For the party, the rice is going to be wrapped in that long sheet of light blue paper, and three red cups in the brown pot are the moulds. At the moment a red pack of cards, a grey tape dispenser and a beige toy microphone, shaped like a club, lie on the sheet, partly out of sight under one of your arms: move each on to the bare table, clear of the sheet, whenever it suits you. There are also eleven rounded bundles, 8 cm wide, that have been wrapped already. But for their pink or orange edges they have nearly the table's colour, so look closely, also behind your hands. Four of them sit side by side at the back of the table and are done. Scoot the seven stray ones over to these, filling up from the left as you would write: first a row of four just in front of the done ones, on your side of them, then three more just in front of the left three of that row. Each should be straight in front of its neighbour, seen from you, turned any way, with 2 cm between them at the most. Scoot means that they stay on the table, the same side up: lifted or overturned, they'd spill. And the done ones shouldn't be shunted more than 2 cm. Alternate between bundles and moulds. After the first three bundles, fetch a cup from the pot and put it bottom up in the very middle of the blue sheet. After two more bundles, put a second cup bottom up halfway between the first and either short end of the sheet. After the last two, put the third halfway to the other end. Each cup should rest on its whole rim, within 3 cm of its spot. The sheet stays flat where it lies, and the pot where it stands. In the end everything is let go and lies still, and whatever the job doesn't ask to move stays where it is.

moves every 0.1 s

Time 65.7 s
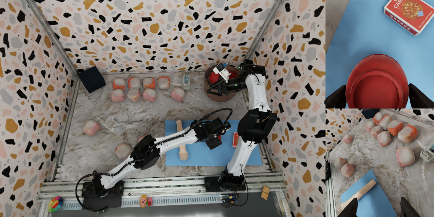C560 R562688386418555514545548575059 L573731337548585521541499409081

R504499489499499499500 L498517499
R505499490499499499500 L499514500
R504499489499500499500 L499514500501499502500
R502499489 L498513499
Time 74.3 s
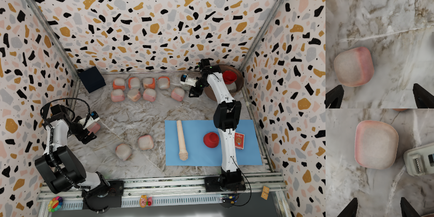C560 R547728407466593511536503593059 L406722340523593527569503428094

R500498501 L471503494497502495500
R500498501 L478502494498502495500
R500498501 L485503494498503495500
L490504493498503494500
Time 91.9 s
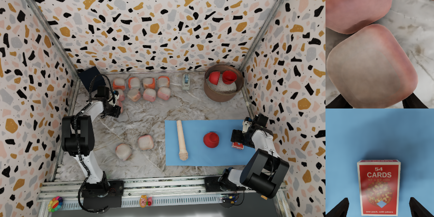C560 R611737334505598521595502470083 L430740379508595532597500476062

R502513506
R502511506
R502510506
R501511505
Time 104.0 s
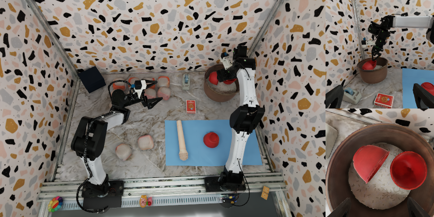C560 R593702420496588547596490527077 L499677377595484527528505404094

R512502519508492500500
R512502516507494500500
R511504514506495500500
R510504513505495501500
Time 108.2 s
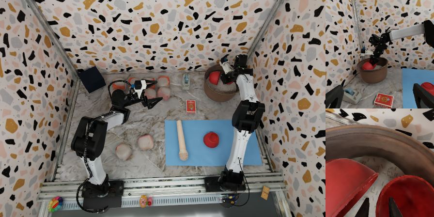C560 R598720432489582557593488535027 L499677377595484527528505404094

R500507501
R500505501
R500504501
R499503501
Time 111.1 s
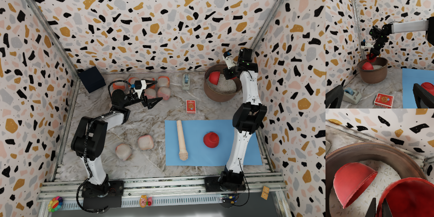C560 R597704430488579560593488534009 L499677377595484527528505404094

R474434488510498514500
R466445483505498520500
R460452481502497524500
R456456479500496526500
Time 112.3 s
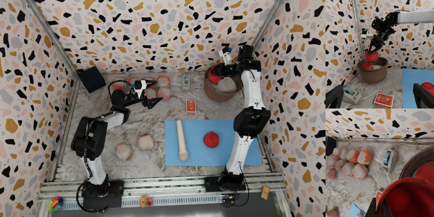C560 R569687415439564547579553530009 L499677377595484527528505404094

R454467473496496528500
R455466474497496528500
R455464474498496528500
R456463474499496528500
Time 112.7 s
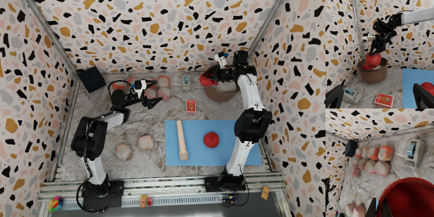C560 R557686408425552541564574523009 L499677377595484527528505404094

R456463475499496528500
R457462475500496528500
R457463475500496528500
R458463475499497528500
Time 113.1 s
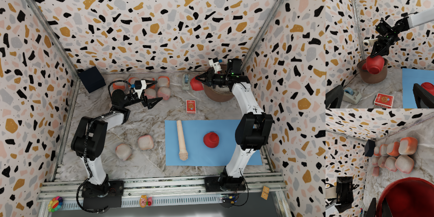C560 R545685401414536537543589514009 L499677377595484527528505404094

R459462476500497528500
R460460476500497528500
R462459475501497528500
R465458476502498526500
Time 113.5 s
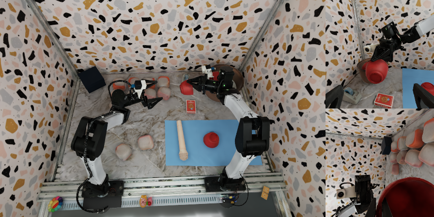C560 R533684394408517535520598503009 L499677377595484527528505404094

R470458477503498523500
R475458479505499520500
R485460484507500514500
R489464485507501512500
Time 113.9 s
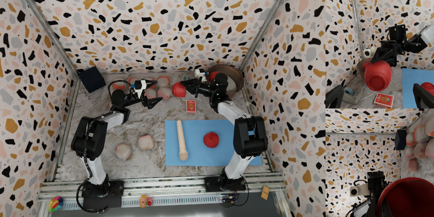C560 R525680390406503533503600499009 L499677377595484527528505404094

R491467486506502511500
R491473485505502510500
R491476486505502509500
R492476487506502508500
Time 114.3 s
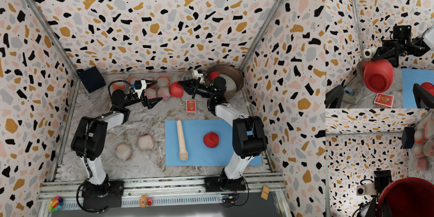C560 R522678388406496533495600497009 L499677377595484527528505404094

R493477488505502508500
R493479488505502507500
R495481489504502507500
R498484490505502505500
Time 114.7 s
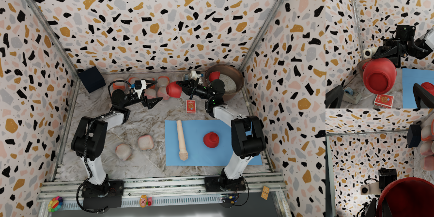C560 R519676386406492533490599496009 L499677377595484527528505404094

R500485492505502503500
R501487493505502502500
R501487493505502502500
R501487493505502502500
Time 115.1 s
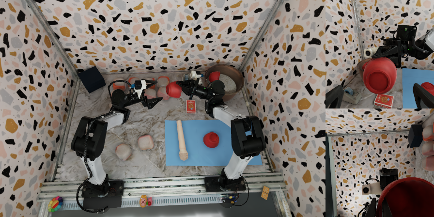C560 R520675386406490534488599496008 L499677377595484527528505404094

R500487493505502502500
R500487495505501501500
R500491497504501501500
R501497499
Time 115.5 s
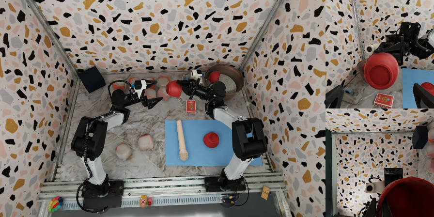C560 R520672385407487534487599501008 L499677377595484527528505404094

hold
R500503500
R500502501
R500502501
R500502501
R500502501
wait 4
L510503502499503499500
L520505505499505499500
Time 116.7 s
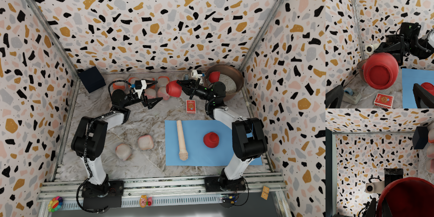C560 R520672385407487534487599502008 L500677377595483526527505404094

L528508507499507499500
L528510508498508499500
L519509506498506499500
L515507504499504499500
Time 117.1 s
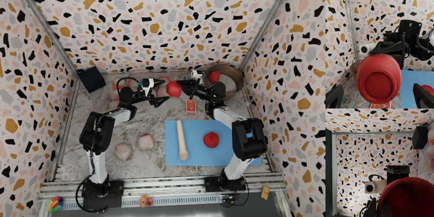C560 R520672385407487534487599501008 L508679380597483520521502402094

L513505502
L514503502
L512504503
L510505505
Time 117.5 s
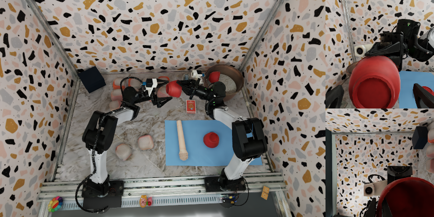C560 R520672385407487535487599501008 L512679379597482517518503402094

L509506506
L509507507
L507506506
L506506506
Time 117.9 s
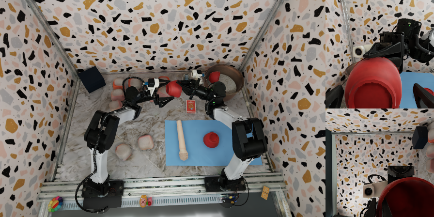C560 R520672385407487535487599501008 L514680380597482517517503402094

L506507506
L505507506
L504508506
L503508506
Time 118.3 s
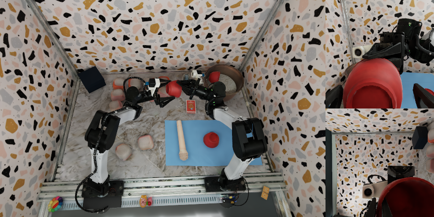C560 R520672385407487535487599501008 L515680380597482517518503402094

L502507506
L502507506
L502507505
L502506505
L501504503
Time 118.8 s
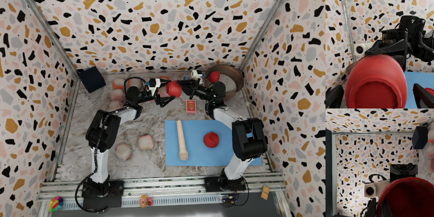C560 R520672385407487535487599501008 L516681381597482518519502402094

hold
hold
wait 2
L500499499500500500495
L500500499500500500495
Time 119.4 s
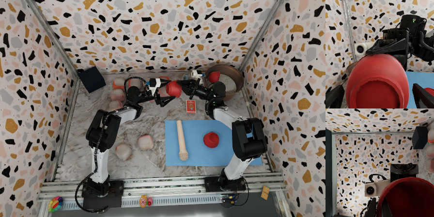C560 R520672385407487534487599501008 L516681382597482518519502402091

L500500499500500500493
L500500499500500500493
L500500499500500500493
L500500499500500500493
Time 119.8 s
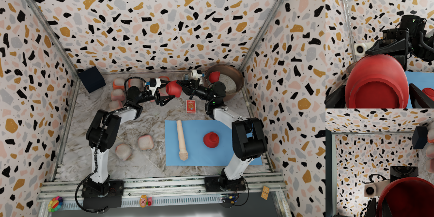C560 R520672385407487534487599501008 L516681381597482518519502402082

L500500500500500500493
L500500499500500500493
L500500499500500500495
L500500499500500500495
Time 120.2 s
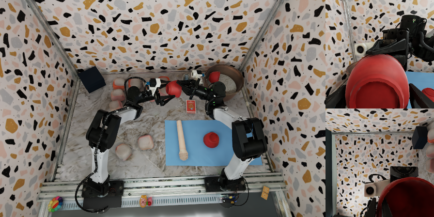C560 R520672385407487534487599501008 L516681382597482518519502402081

L500500499500500500506
hold
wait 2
R500500500500500500540
R500500500500500500540
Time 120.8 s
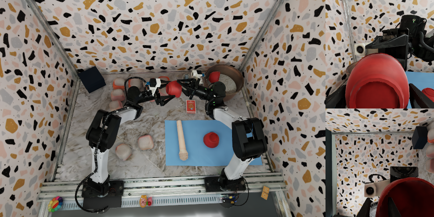C560 R520672385407487534487599501036 L516681381597482518519502402081

R501500500500500500540
R501500500500500500540
R511503503500500499538 L489498498500500501500
R521505505500500499518 L480496496499499502500
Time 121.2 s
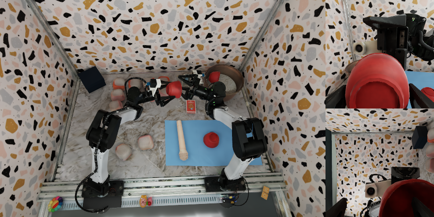C560 R521672385407488534487599501091 L516683381597484518519501402081

R531509508499500494500 L482499492498499507500
R537510509499499490500 L487495488499498511500
R531510506499498484500 L502498485499498516500
R524510502498497480500 L514508484498498521500
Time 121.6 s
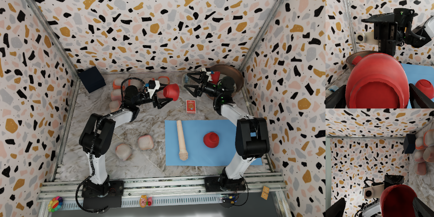C560 R532675391407497537497600501092 L513684378597495522522499402081

R519511498497497477500 L523522485495496524500
R518509494497497475500 L528531485492496527500
R520510492497498474500 L527529487492495527500
R521515490495498473500 L523522490494494527500
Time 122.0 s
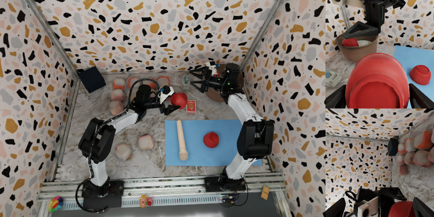C560 R538674395409517537521598505092 L523696372595523523525495403081

R522521489493499473500 L520518490495494526500
R522528491491499473500 L520516490495494525500
R523535492489500473500 L520518489495494525500
R524537492488500473500 L521524489493493526500
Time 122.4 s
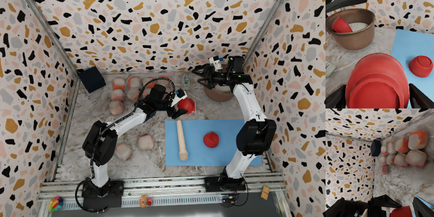C560 R544675396417540538545589506092 L532699368585546526530498405081

R525532491489500473500 L521533490492493527500
R526526492491500473500 L520540490490492529500
R526523492491500473500 L518541490489492529500
R526523492491501473500 L517537489490492528500
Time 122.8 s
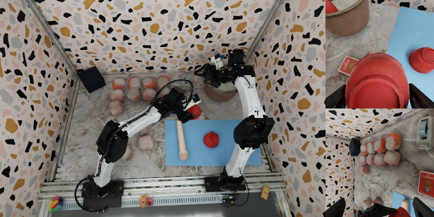C560 R551679399431561538567574504092 L543708364569568525535500406081

R526523492491501474500 L515535488490492528500
R525523491490501475500 L514535486489491528500
R523520491491501477500 L510541487489491526500
R519519491491500480500 L503546487489492524500
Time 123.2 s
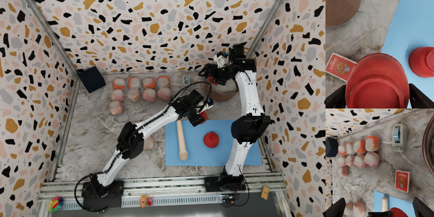C560 R559682400448577538583555502092 L553716362551583523539502408081

R512516489492500486500 L493541489490493519500
R507514489492500490500 L488537493492494514500
R503512489493500494500 L487530495494495509500
R502509491494500496500 L492523498496497505500
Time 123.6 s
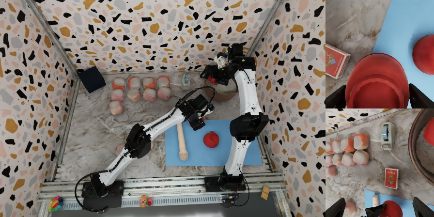C560 R562684400457583537589546501092 L551727359538590520542502409081

R500508492495500497500 L496523499496497503500
R499507493495499498500 L499520500497498501500
R498506493495499498500 L501520501497498501500
R498506493495499499500 L500520501497498501500
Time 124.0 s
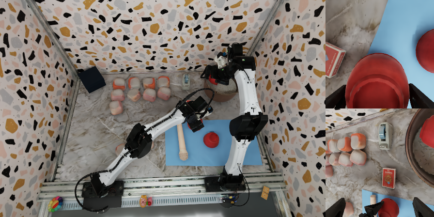C560 R563684400460584537590543501092 L550731359536592518542502409081

R498507492495500499500 L501518501498498500500
R498507492495500499500 L501517501
R498506494496500499500 L501516501
R499506495496500500500 L503509502
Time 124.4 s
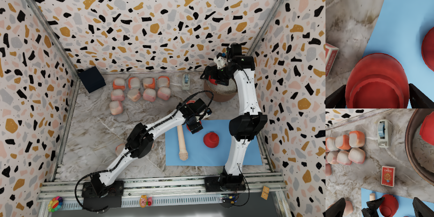C560 R563685399461585535591542500092 L550736358534592517542501409081

R499505497 L504504503
R499504498 L503503502
R500502499 L502503501
R500500499 L501504501
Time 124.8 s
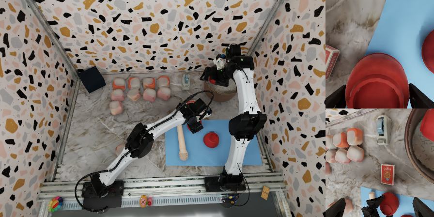C560 R563687398461586532591542499092 L550735359535592518542502409081

R499498499 L501504500
R500498500 L500504500
R500498500 L500504500
R499498500 L500504500
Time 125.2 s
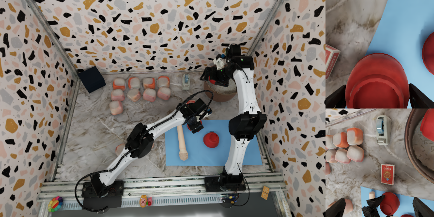C560 R563687398461586532591542499092 L551735359536592518544501410081

R499498500 L500503500
R500498500 L500503500
R500498500 L500502499
R500498500
